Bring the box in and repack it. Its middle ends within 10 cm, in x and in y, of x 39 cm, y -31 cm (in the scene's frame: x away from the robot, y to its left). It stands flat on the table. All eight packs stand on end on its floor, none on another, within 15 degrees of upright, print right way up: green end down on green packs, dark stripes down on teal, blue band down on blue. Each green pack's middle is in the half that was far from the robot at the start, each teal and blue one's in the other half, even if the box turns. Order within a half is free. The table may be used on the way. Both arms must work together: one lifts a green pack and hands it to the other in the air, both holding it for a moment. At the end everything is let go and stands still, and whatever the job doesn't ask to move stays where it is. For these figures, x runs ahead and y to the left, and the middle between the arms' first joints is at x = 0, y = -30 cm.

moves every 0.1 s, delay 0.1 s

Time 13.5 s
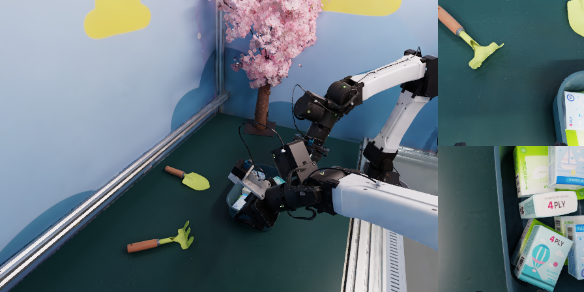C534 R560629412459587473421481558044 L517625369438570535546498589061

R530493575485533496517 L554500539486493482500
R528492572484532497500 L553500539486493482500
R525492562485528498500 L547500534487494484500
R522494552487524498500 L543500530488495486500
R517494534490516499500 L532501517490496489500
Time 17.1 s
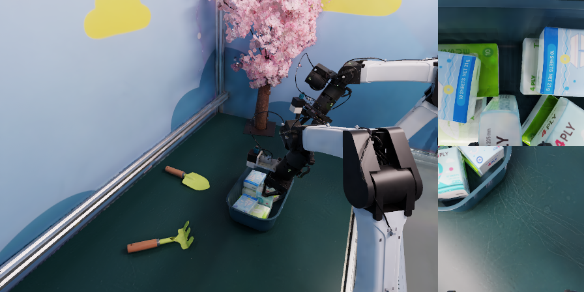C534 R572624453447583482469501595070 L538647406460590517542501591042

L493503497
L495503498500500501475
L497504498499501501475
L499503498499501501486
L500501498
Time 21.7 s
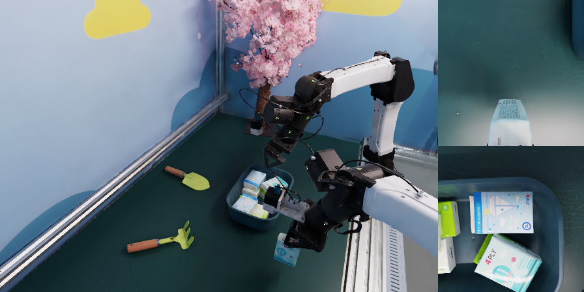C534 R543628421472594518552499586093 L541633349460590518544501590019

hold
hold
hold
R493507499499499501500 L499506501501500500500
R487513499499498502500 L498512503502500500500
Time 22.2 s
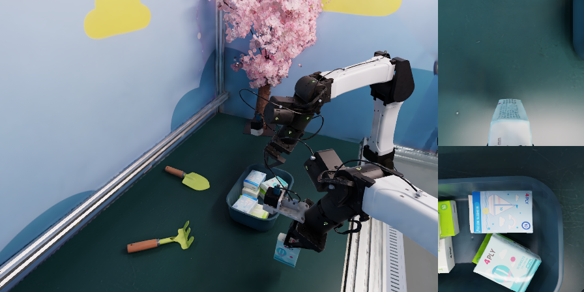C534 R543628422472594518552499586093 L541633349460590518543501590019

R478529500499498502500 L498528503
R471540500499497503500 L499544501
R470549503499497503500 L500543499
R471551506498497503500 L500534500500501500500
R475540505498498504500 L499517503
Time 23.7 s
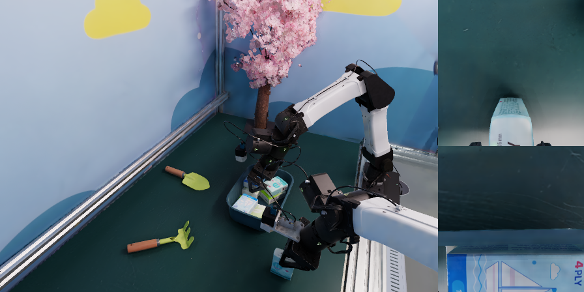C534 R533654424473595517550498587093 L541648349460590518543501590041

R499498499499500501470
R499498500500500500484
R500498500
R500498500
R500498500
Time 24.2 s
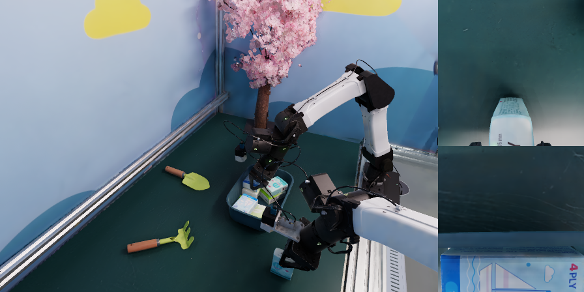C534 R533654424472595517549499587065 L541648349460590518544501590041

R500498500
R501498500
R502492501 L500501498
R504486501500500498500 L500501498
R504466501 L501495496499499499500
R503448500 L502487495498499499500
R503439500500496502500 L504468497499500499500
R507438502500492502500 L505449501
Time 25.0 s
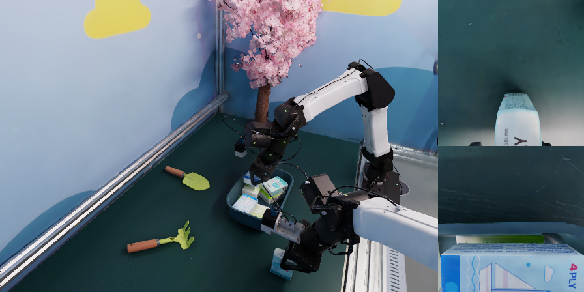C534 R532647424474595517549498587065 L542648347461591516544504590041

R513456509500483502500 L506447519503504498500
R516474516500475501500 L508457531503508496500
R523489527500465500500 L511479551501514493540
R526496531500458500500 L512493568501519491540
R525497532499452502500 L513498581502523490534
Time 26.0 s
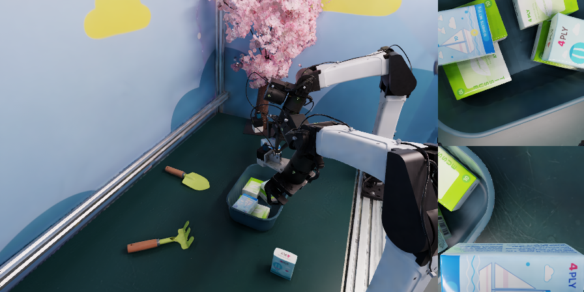C534 R549634449471596493476500597065 L545634393484594530572491569093

R531498523497445502500 L510505555505516493500
R529498524497447502500 L508502540504512495500
R522502522497453503500 L507498523503507497500
R519507518497459502500 L505496515503504498500
R514521508496470501500 L505497509502502499500
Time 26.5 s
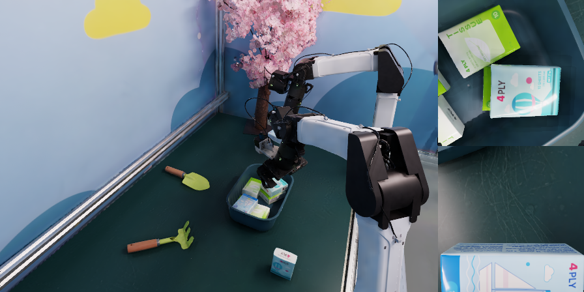C534 R559634465478595479429499571065 L546638410494594534581484557093

R507533502496479501500 L504498507
R505535494495487501500 L504498507
R504533491494493500500 L503498507
R500520492495496501500 L503498506
R498510494496498501500 L502499505
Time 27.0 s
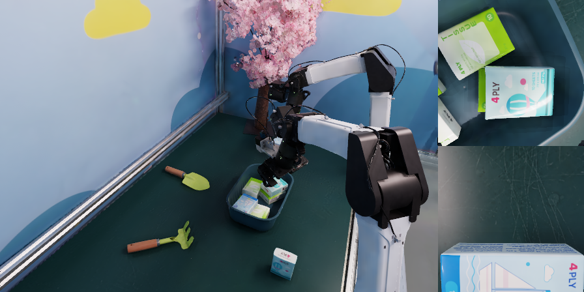C534 R563644467484595474416501554065 L547637411495594535581484556093

R498505494496499501500 L501500503
R500505492495499500500
R501505492495499499500
R502505492495499499500
R502505492495500499500
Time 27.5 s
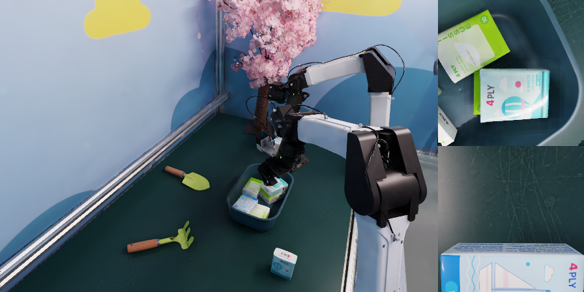C534 R562645468483595474415499553065 L547637411496594535582483555093

R503503494496500499500
R502501496
R501500498
hold
hold
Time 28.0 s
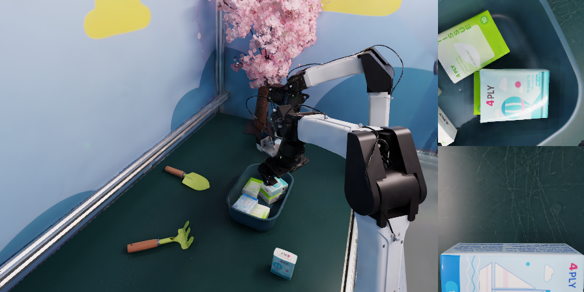C534 R562646466483594470415501553065 L547637412496593535582483555093

hold
hold
hold
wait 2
R498507502501500501500 L500504500489502501500
R497514503502500501500 L500508500478504503500
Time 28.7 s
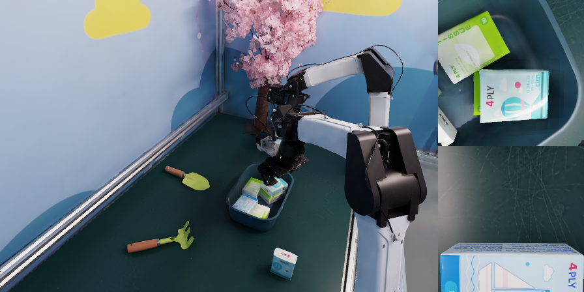C534 R563646466484594470415502553065 L547637412496594535582483555093

R497529503 L500510506473505504500
R496541504 L500515501469506505500
R496539504 L500513492476504504500
R495530505503500502500 L498509485484502503500
R493515506504500504500 L498512478488500502500
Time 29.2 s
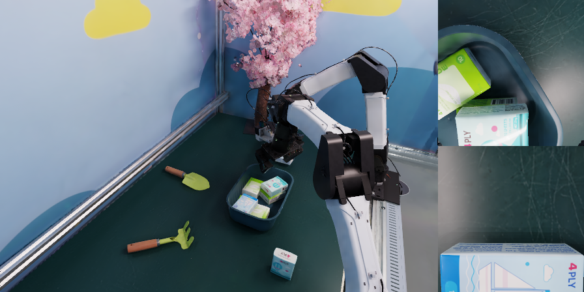C534 R565659464487594468415506553065 L547639425495598519585495552093

R493505507503500503500 L496515485493500502500
R495502505503500502500 L495523491495500502500
R496501505502500502500 L494530492495500502500
R496500505503500502500 L494527496497500502500
R496500504 L494526498
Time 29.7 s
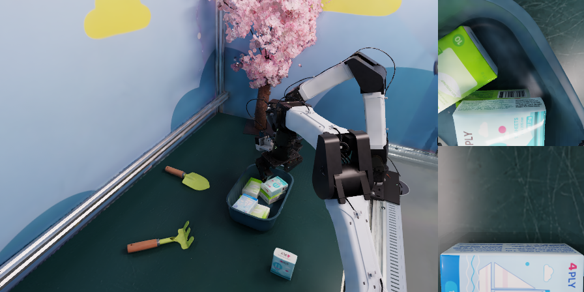C534 R564661465485594469415504553065 L548646421495599512585498552093

R497500503502500501522 L494524497498500502500
R499500502501500500522 L495523495497500502500
R500500502501500500512 L496517495497500502500
L496512494497500501500
L496510493496500501500
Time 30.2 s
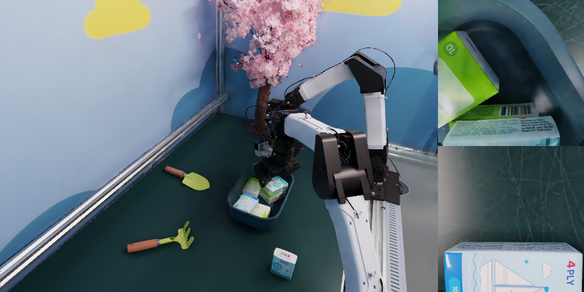C534 R563661465484594470415503553086 L547651422494599512586499552093

L496510492496500501500
L498510492496500501500
L497510492496500501500
L498509493496500501471
L498507494497500501471
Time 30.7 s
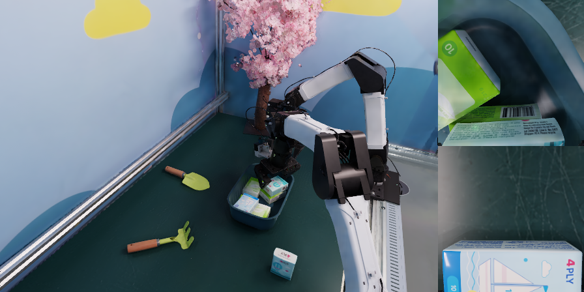C534 R563661466484594470415502553086 L547653421494599512586499551086

L498503495498500501484
L499501496
L499500496
L499499497
L499499497
L499499497
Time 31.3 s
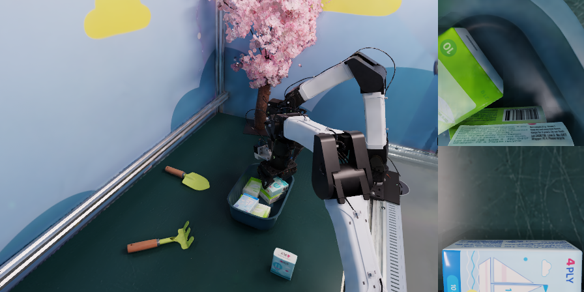C534 R563661466484594470415502553086 L547654421493599510586501551065

L500493495498499500500
L501487494497499499500
R500500499 L501469493
R501500499 L501453495
R502493498499500499500 L499445498501501499500
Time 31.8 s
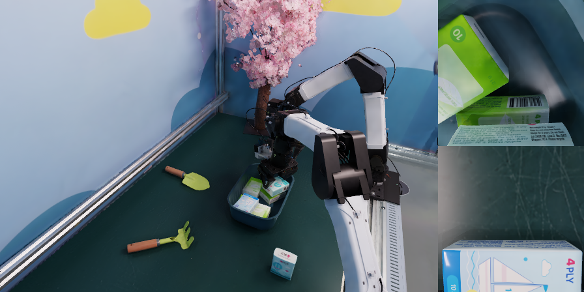C534 R563661466484594470415502553086 L547650419493599508586502551065

R504487498 L498446497501503499500
R505468498499500498500 L490464483500509499500
R505450499499500498500 L483482470499514499500
R501433499500501500500 L472494449498520499500
R501425497 L465483447505525499500
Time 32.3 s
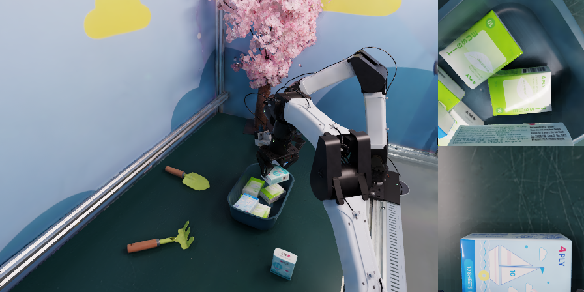C534 R563654466486594470415504553086 L543639413494600503590504544065

R495440481500502500489 L460472448512529500500
R488457467499504499489 L460470451514532500500
R479476445498504497494 L461476451513534500500
R468484433498505498500 L463484450511535499500
R461487429499507499500 L463488448509536499500
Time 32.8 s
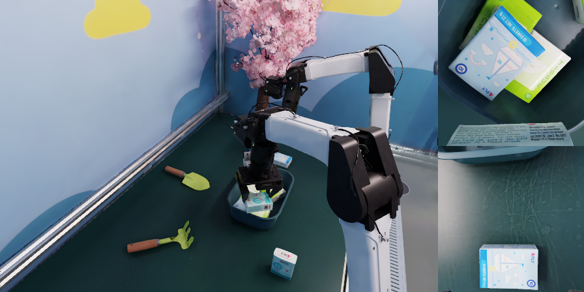C534 R557636456484594471415502552076 L526636383498600503599501516065

R457489430500509500500 L464487447509536499500
R453491433500510501500 L464486447510536500500
R452496434500510500500 L465486447510535500500
R452502434500509500500 L469491455509531501500
R452505433500509501500 L474496464509527501500
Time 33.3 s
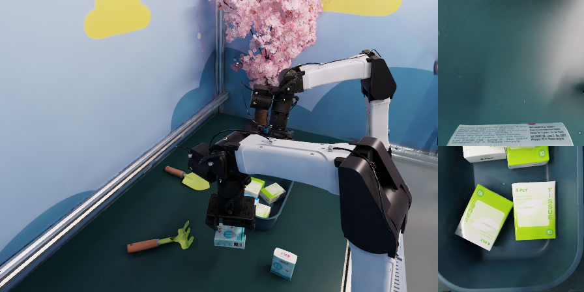C534 R541633426485595471415503553076 L508637356503600506599498483065

R457507439500508501500 L486510480508520501500
R461507446500507501500 L493521494508514501500
R470505462500506502500 L499522504508508501500
R478503475500505502500 L499515510508504501500
R488501487500504501500 L497504513508502502500
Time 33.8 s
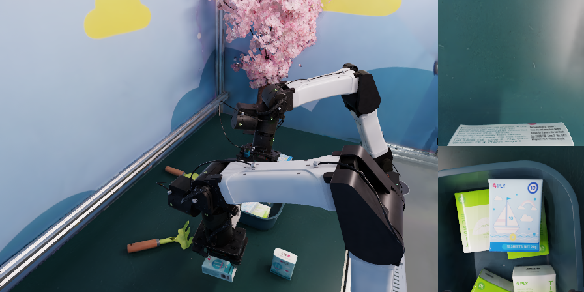C534 R527636404485595472417503555076 L504645344507600505594495466065

R491499494500503501500 L496498513508501502500
R494499496 L497496513508501501500
R495500496 L499495512507501500500
R495500496 L500495511507500500500
R495501496 L501495510506500499500
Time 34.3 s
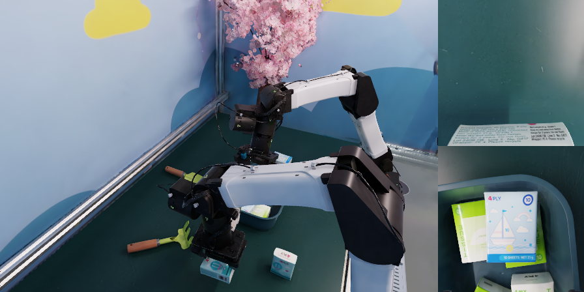C534 R526636402484595473418503557076 L503647345505600506593498464065

R496501496 L501495509506500499500
R498500496 L500495506504500500500
R498499497 L499496504
R497499499 L498496502
R497499500 L498496501
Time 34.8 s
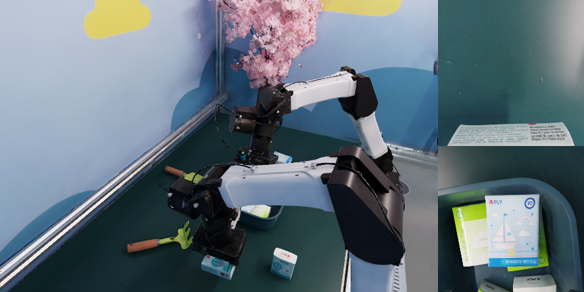C534 R525636401484595473418503558076 L503647347506599511593498464065

R498499500 L498496501
L498496500
L498497500
L498497500
L499497500
L499497500
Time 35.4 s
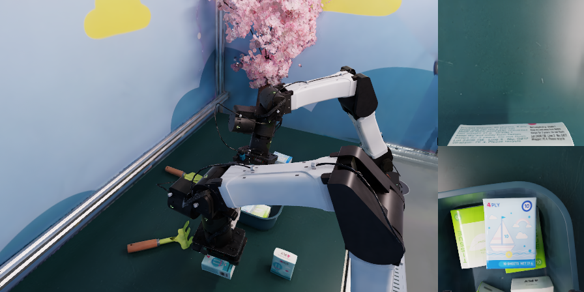C534 R525636401483595473418502558076 L503647347506599511593498464065

L499498500
hold
hold
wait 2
R498507496504499498500 L498507501
R495515491508497496500 L496514502501500501500
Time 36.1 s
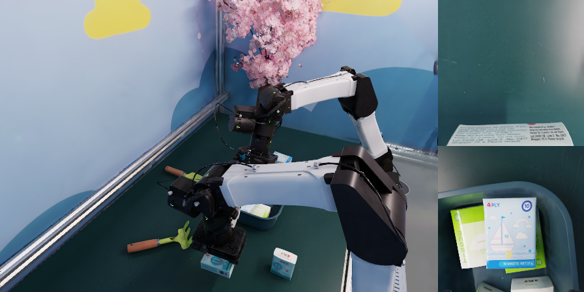C534 R524636401483595473418502558076 L503646347505599512593500464065

R492533484508497496500 L497530501
R494549481507497495500 L500547500
R498548487505498495500 L503548498498500498500
R498541492503500497500 L503543498498500497500
R500524498 L502530498498500498500
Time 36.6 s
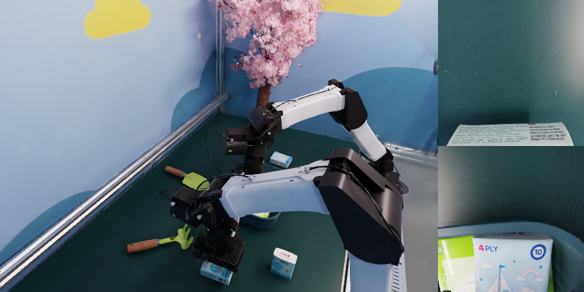C534 R521649395488597480416501554076 L502655348503599513593502464065

R502511500 L503520497498500497500
R502503499 L504516497498500497500
R503502499 L505515496497500496500
R503500499 L506515496497500496500
R503500499 L507515496497500496500
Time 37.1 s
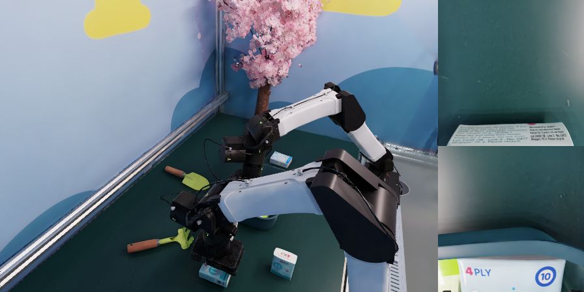C534 R521654395489597480416501555076 L502657348502599514593503464065

R503500500 L506513496497500496522
R503499500 L505509496498500497522
R502498500500500500467 L502504498499500499512
R501496500500500500467 L501501499
R500495499500500500483
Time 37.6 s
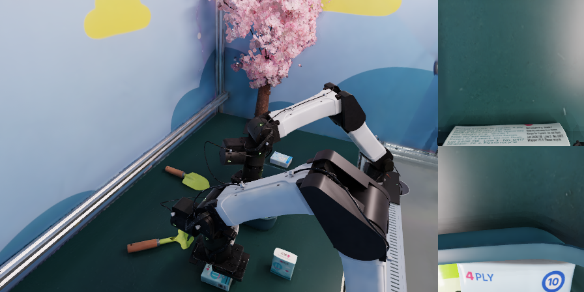C534 R521655395490598481416502555052 L503661347505599512593499464086

R500495500
R500495500
R499495500
R499495500
R500495500
R501490500500500500500
R503485501500500499500
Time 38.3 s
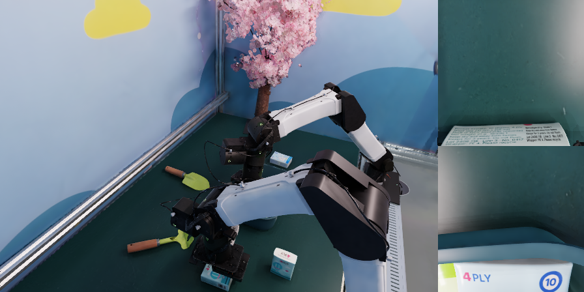C534 R522655395490598481416502555044 L503661347505599512593499464086

R504468501
R505456502500500498500
R506449504500500499500 L501499499
R507451507500501500500
R520474520500504497500 L503493498499500499500
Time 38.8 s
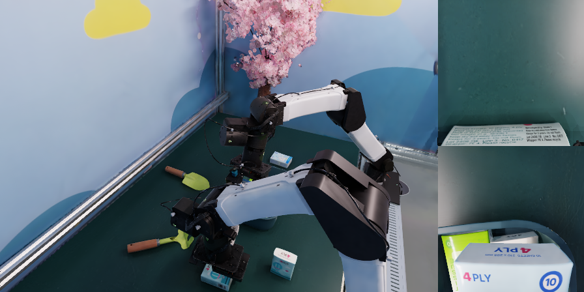C534 R519638394485597480416498555044 L503661347505599511593499464086

R530489531500507497500 L504486497
R544497545500510497500 L505467496499500498500
R546495555500513501500 L504448497499499498500
R545495559499515504500 L500429501501497501500
R545498559500515505500 L501421503501494502500
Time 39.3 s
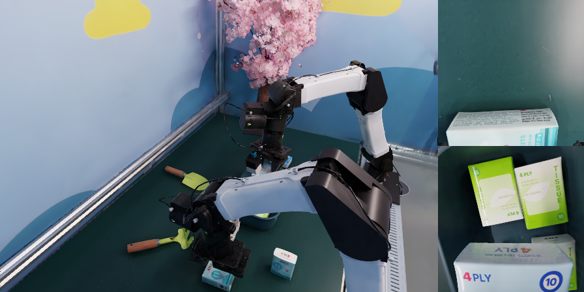C534 R538633409490598482422504563044 L503654347507599510593497464086

R546503558500514504500 L509437511502484502500
R547505558500513502500 L515456518502475501500
R549506558500513502500 L525476530503465501500
R551506557500511501500 L525483539504458503500
R553507555500510501500 L524486544505452506500
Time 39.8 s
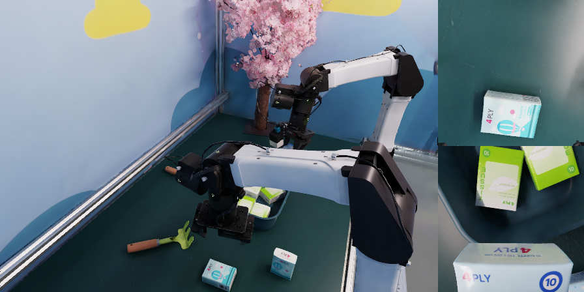C534 R560632434484598486439502579044 L506636355500599513599502483086

R554506554500509500500 L521487546507449507500
R555508553499508499500 L518487546508447508500
R555508551498508499500 L516487546508446509500
R548513543497506499500 L515488547509445509500
R541517535497504500500 L513489549509445510500
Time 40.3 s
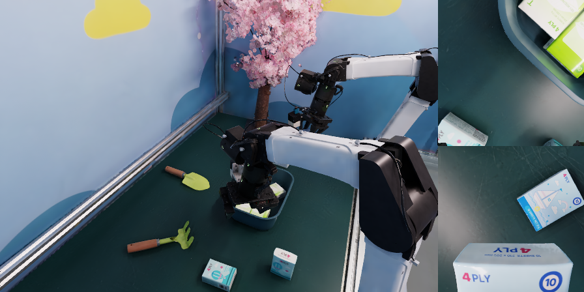C534 R581631460478597493458498591044 L519635373487598512594508534086

R526530519497500500500 L511500551509445510500
R514541508497498501500 L512510549509446509500
R504539499497496501500 L511514542508452508500
R500532498498497502500 L509512538507457509500
R497519500498498502500 L503505528507467508500
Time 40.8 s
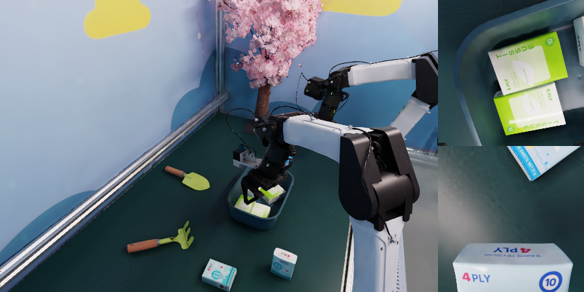C534 R592642467481598492463500593044 L529639393473596506562513577086

R498513499497499501500 L500501520505476507500
R499509498497499501500 L497498507503484505500
R500510497496499500500 L495495503502490504500
R501510496496499500500 L494495500501493504500
R501510495496499500500 L494496500500495503500
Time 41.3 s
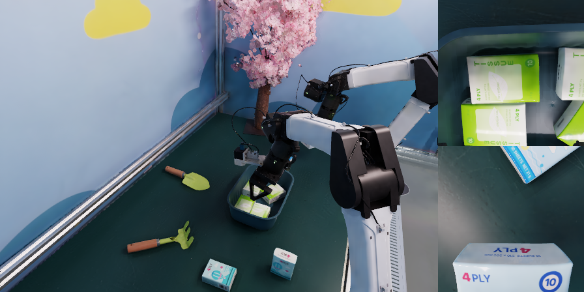C534 R591643468479598494462498593044 L531641400469595504544511589086

R501508495496499499500 L495496501500496503500
R500505497 L495496501500497503500
R500502499 L496497501500498503500
L497499500
hold
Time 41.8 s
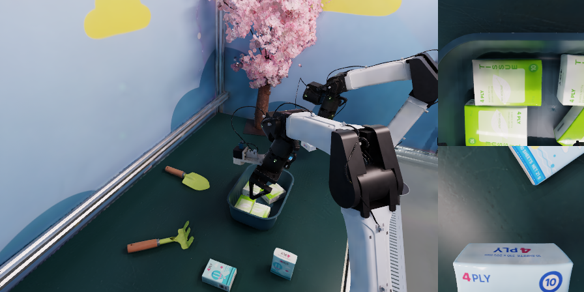C534 R591646467480597490461501592044 L530640400466594503541512591086

hold
hold
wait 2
R499507501501500501500 L497506502501500500500
R497513503502500502500 L494512503502501500500
R497528503 L488527503
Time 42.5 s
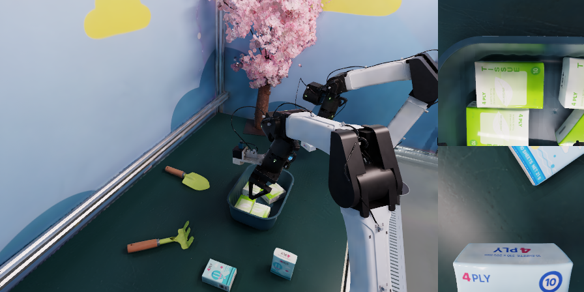C534 R591647467479597490461501592044 L529640400465594503540512591086

R496539504 L484541502
R497537504501500501500 L483543501
R496529504 L485538503
R494513507503500503500 L489528505502502500500
R495505505502500502500 L491523506502502500500
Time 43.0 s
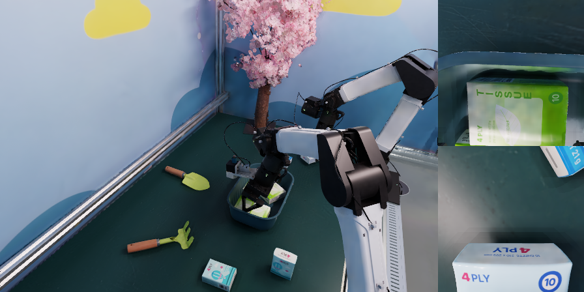C534 R592660466481597488461503592044 L524653399466594501539513591086

R496501504 L492521504
R497501502 L493521500
R498500502 L495515498
R498500502 L497510498
R498500502501500501522 L499506499
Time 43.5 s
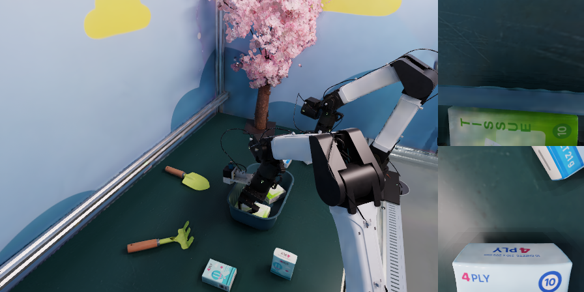C534 R592661466480597489461502592044 L522659400465594502539512591086

R498500501501500501522 L500506498
R499500501500500500513 L500506497
L500506497
L500504498499501499478
L499502500500501499478
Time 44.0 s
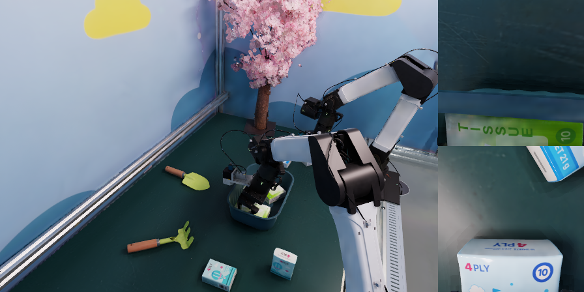C534 R591661467479597490461501592066 L522660400465594502540513591081

R501499499 L500501500500500499487
hold
R503493498499500499500
R504487496
R505469496498500498500
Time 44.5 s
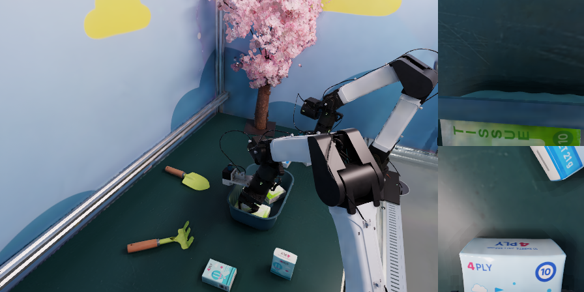C534 R592661466480597489461503592066 L522660400465594502540512591066

R505453497 L501501499
R502439498500503500500 L502494498499500499500
R503434495499505499500 L502488496
R493448484498512499527 L503468495498500499500
R483463475498519499527 L503449495
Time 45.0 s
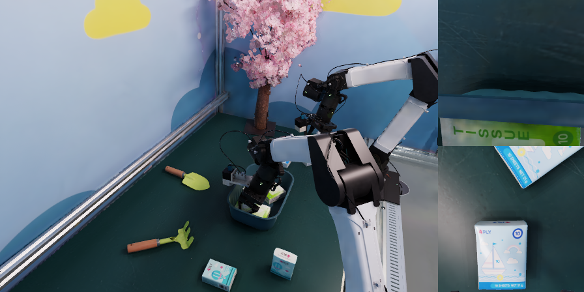C534 R589640469477597492463499593072 L522660399466594502540513591066

R468481458497526500514 L503429498500502500500
R457489454499534501500 L504418497502504501500
R447491453501539503500 L503427483503514501500
R440490457503543506500 L502440469503522501500
R435492460503545507500 L501462447502533501500
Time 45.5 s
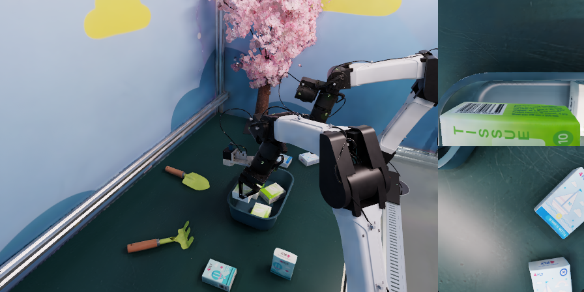C534 R575634448477597494483502599092 L522641399467594504546512588066

R433494460503546508500 L498477437502540501500
R433501460503545508500 L498485433502547501500
R433507461503543509500 L497484439505551502500
R441512467503538509500 L498484443507554503500
R449514472504533509500 L499487442507556503500
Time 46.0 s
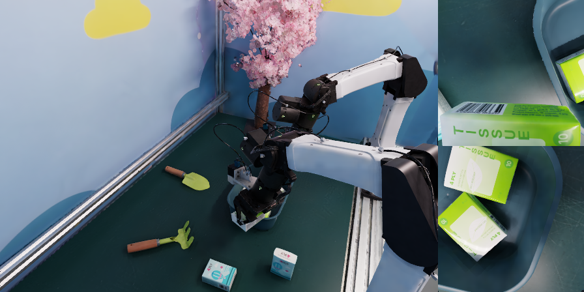C534 R551636426476597505523500597092 L521637367476596514579511560066

R462508482504525508500 L501489441507557503500
R470503489504519508500 L503490441506558503500
R481498499504513507500 L506492439506558502500
R487496503504508506500 L508492438505558502500
R491495505504505505500 L509497446505552502500
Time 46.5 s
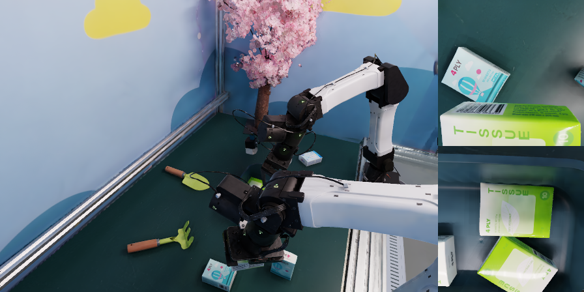C534 R541641417475596512544500590092 L516635337488596527599509512066

R491496505504504505500 L508500454505546503500
R491496504504503505500 L506513474506535502500
R492496504504503505500 L503524488506525503500
R493496503504502504500 L506525500506516502500
R494497502503501503500 L507522505505510501500
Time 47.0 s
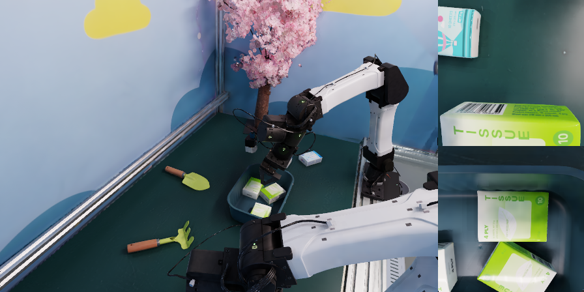C534 R540641418473595515547500588092 L517642318501595530596507474066

R496499501 L501509507505505502500
L499501508505503502500
L499497508505502502500
L501496507504501501500
L503496507504501500500
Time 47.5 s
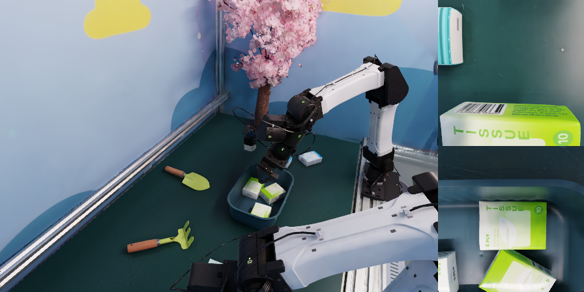C534 R538640419471594517548499588092 L517647318502595531595508468066

L503496507504501500500
L503497506504501500500
L503497504
L503498503
L502498501
